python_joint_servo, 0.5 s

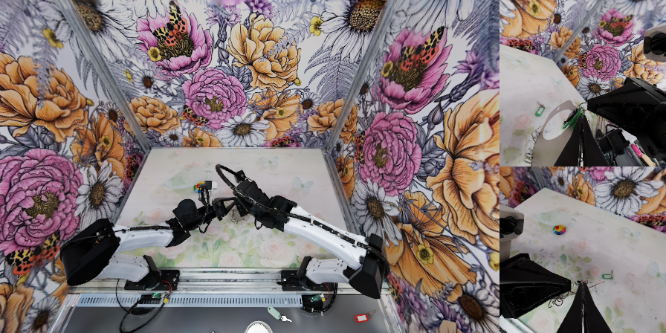R joints 56 70 64 -39 22 18, 242 -54 238, 68 34 -65, 47 -88 4, 2. L joints -48 79 26 54 14 -45, 237 -21 218, 48 -88 0, -63 -33 70, 2. Camera -149 -83 875, 65 1 -76, 0 -100 0
right.servo_j([0.980, 1.224, 1.117, -0.676, 0.381, 0.308])
right.gripper.move(0.002)
left.servo_j([-0.839, 1.382, 0.446, 0.945, 0.239, -0.784])
left.gripper.move(0.002)

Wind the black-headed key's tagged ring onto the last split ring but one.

right.servo_j([0.973, 1.228, 1.114, -0.678, 0.346, 0.307])
right.gripper.move(0.000)
left.servo_j([-0.839, 1.390, 0.441, 0.935, 0.222, -0.726])
left.gripper.move(0.000)
